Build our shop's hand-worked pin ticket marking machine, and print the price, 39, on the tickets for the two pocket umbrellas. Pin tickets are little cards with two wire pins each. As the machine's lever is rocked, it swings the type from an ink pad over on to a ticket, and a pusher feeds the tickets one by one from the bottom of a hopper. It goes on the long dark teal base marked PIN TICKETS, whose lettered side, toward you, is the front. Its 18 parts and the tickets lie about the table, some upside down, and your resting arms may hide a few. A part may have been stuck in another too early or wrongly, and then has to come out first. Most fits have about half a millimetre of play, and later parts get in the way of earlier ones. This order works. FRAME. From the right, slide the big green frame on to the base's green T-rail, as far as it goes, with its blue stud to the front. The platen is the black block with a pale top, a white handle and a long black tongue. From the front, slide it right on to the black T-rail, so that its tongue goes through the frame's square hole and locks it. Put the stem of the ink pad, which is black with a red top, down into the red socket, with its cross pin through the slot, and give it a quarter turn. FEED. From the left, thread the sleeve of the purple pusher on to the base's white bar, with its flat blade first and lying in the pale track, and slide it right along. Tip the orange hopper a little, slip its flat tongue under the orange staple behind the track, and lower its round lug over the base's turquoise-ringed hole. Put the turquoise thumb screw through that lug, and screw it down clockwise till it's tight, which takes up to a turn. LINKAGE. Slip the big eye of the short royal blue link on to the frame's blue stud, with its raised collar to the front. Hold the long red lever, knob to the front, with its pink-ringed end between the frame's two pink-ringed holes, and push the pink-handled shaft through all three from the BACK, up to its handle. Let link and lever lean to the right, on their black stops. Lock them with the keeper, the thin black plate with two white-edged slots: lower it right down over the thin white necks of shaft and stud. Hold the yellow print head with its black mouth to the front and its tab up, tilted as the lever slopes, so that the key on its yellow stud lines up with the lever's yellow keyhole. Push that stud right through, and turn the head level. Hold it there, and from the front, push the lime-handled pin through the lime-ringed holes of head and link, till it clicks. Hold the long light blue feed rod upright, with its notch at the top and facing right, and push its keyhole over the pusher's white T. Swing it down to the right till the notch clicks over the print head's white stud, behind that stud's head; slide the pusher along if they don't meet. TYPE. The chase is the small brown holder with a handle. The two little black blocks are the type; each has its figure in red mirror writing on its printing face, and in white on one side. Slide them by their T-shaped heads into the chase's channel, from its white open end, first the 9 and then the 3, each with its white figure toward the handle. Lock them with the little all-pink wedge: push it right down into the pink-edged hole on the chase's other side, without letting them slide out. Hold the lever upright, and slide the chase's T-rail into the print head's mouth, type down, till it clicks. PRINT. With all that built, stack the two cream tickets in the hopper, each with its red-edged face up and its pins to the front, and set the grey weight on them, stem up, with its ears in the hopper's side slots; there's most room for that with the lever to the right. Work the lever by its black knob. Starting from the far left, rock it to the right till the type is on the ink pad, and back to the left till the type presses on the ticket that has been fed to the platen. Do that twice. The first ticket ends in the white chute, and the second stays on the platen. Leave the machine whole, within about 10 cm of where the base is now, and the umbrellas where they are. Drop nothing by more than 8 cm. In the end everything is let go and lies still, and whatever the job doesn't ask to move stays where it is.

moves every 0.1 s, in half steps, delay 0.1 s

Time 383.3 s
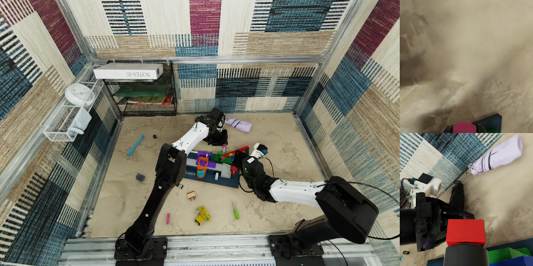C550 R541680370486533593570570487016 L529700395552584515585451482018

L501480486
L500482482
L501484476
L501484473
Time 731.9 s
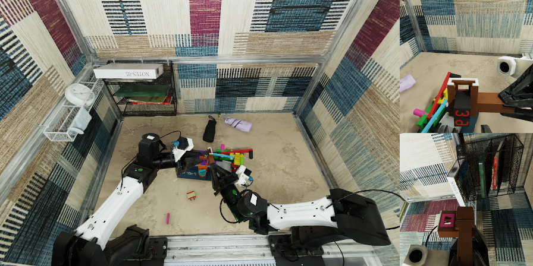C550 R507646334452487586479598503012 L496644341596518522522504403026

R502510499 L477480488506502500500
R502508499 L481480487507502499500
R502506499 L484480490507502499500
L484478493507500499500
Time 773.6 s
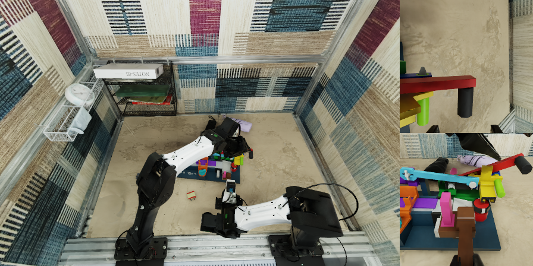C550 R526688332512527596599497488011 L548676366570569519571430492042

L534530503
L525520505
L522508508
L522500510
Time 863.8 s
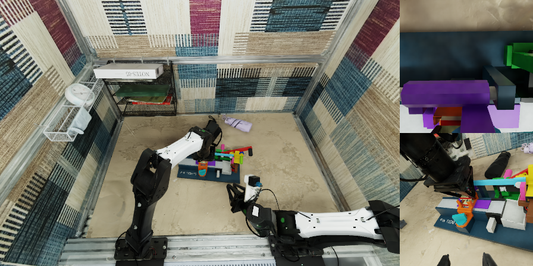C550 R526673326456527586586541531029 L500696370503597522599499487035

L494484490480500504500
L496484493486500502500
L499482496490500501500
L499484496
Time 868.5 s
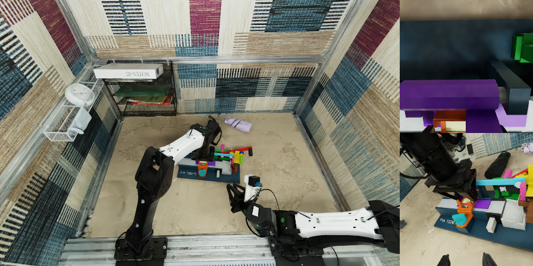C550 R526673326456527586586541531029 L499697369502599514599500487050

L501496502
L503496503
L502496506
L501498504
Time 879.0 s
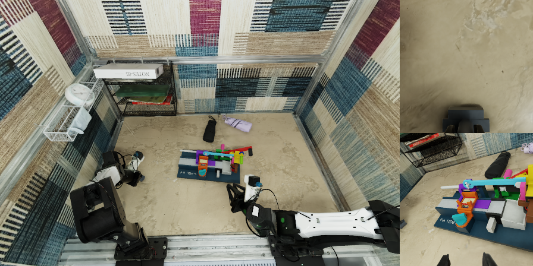C550 R526673326456527586586541531029 L420707354520587545591501459015

hold
hold
L502502499500500500495
L502502499500500500495
L502502499500500500494
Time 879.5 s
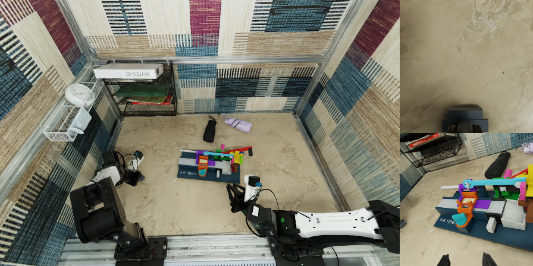C550 R526673326456527586586541531029 L420707354520587545591501458013

L502502499500500500495
L502502499500500500495
L502502499500500500505
hold
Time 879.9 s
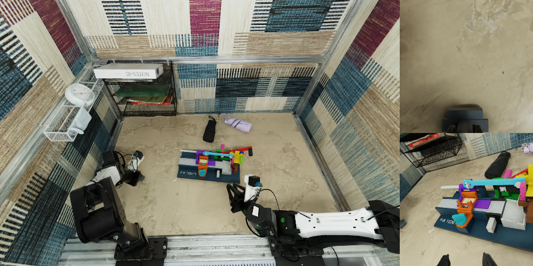C550 R526673326456527586586541531029 L420707354520587545591501458013

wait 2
L500484497
L500466494497500500500
L497446500501498502500
L492426509510496505500
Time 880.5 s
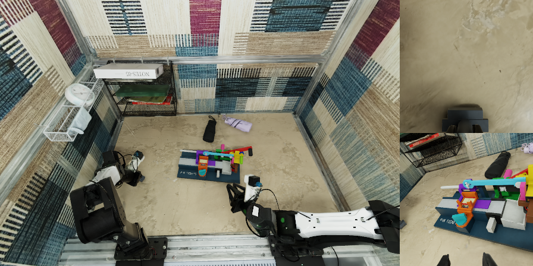C550 R526673326456527586586541531029 L421705353521588543591499458013

L491414518515492508500
L494412518515486508500
L527414532507484505500
L556416544501480502500
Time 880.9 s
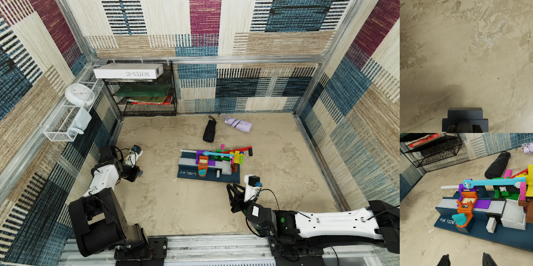C550 R526673326456527586586541531029 L421693357516585550592506461013

L573432546494480500500
L569448536490476498500
L556466526487474498500
L556474520485472497500
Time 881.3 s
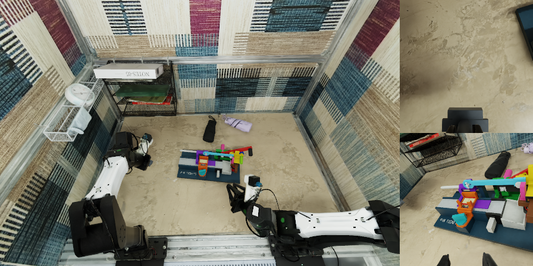C550 R526673326456527586586541531029 L436684364515586549593504464013

L560476518486474499500
L562472518488474502500
L561470516491474502500
L561470514494474502500
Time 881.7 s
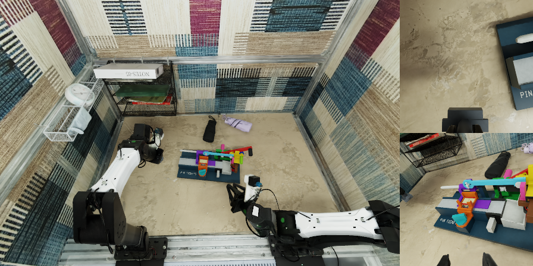C550 R526673326456527586586541531029 L450681367513589544595502469013

L560470509495474504500
L561468504497476503500
L562466502500476503500
L559468502500476503500
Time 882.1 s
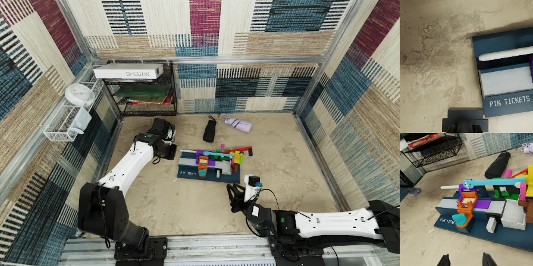C550 R526673326456527586586541531029 L464677367511590543597500474013

L561468498503476503500
L561468495503476503500
L560468494505476503500
L561466495508476501500
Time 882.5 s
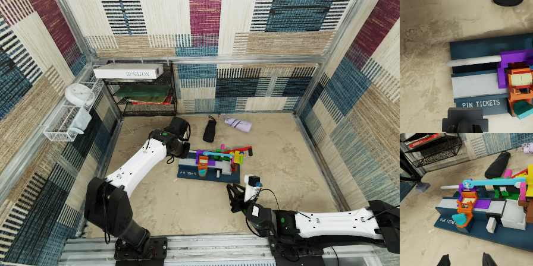C550 R526673326456527586586541531029 L478673365509590543598500479013

L561466498510478499500
L563468497512480498500
L539472503510482499500
L542490506510484499500
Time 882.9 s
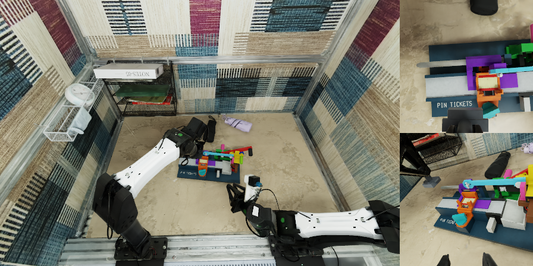C550 R526673326456527586586541531029 L491669363510588546598499482013

L549502508510488499500
L560510509513490500500
L545530522512492498500
L521536537512490498500
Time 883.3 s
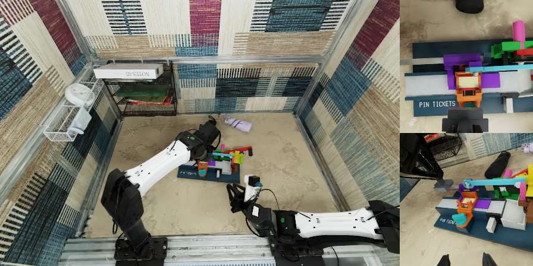C550 R526673326456527586586541531029 L500673360509588546598499482013

L499532543510490499500
L485538541508490501500
L484536540507490502500
L486528536507492502500
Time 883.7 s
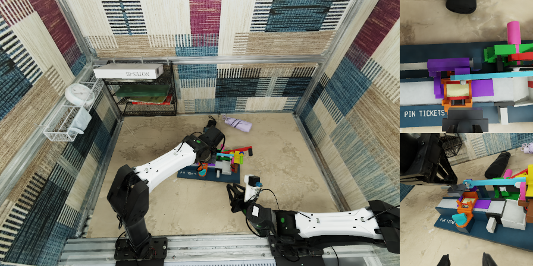C550 R526673326456527586586541531029 L501679363509588547599498485013

L490524535507494502500
L489522530507494502500
L486522530505494503500
L486522527504494505500
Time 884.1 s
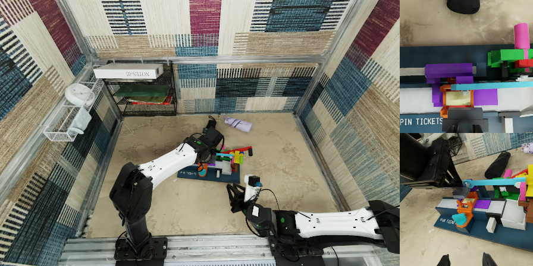C550 R526673326456527586586541531029 L501683365509587548599498486013

L485518526504496505500
L485516523504496505500
L485516523504496505500
L485518523504496505500
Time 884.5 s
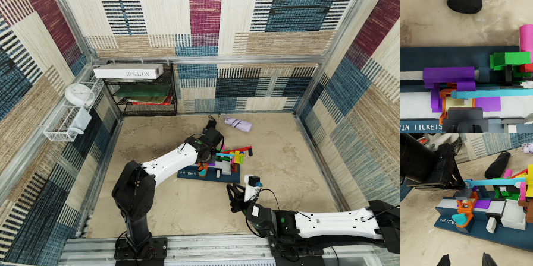C550 R526673326456527586586541531029 L501685367508587548599498486013

L486516520504496505500
L483512517504496505500
L484506516504498505500
L484504516504498505500
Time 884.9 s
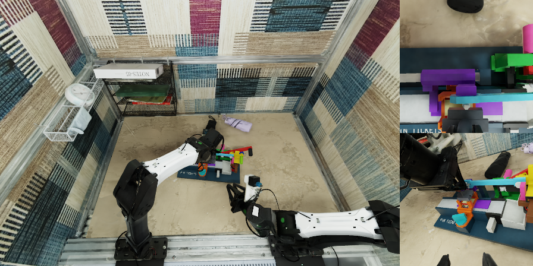C550 R526673326456527586586541531029 L501686367508588548599498487013

L484504516504498505500
L484502516504496505500
L486504514504496505500
L489504509
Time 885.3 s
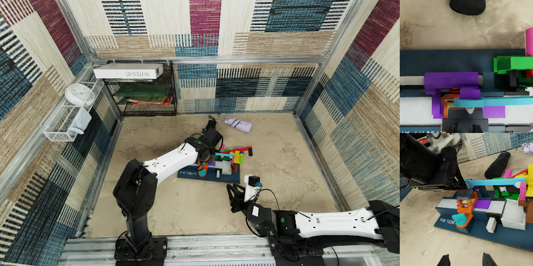C550 R526673326456527586586541531029 L500686369507587548599499488013

L494502505
L497500503
hold
hold
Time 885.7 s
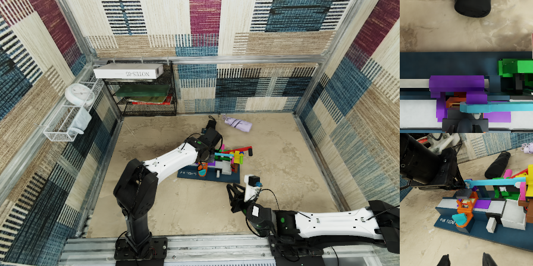C550 R526673326456527586586541531029 L499687369505587549599501488013

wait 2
L502502499
L500504497496502498500
L502506499
L502506499
L503508497
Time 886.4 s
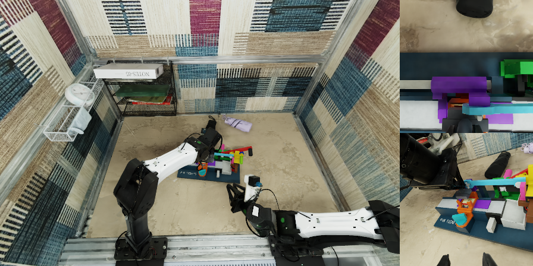C550 R526673326456527586586541531029 L499687370504587549599501488013

L506506495
L506506495
L506508495
L505510493
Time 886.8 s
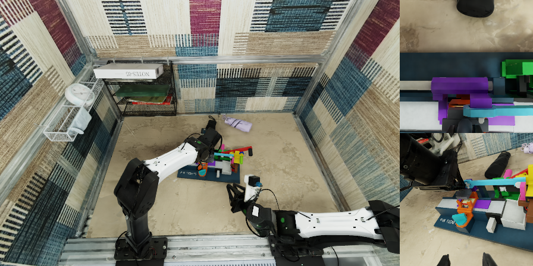C550 R526673326456527586586541531029 L499688370504587549599502488013

L505510493
L505508493
L505506493
L505506493
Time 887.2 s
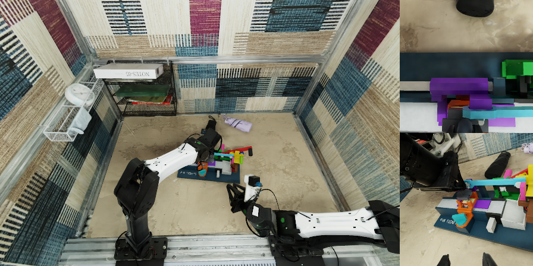C550 R526673326456527586586541531029 L499688370505587549599501488013

L505506493
L503506495
L503504495
hold
